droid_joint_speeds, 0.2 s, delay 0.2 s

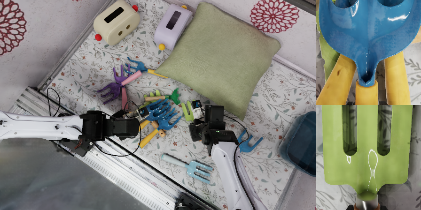R joints 29 103 58 -32 -6 -18, 296 -123 23, 15 18 -97, 74 -67 -1, 22. L joints -56 74 31 -28 -11 -24, 165 116 43, 36 -18 -92, -50 -86 -3, 22. Camera 159 -10 756, 17 11 -98, 53 -85 0

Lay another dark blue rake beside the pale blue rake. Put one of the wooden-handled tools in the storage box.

[0.01, -0.18, 0.59, -0.71, 0.02, 0.00, 1.00, 0.00, -0.04, 0.39, -0.20, -0.01, -0.02, 1.00]
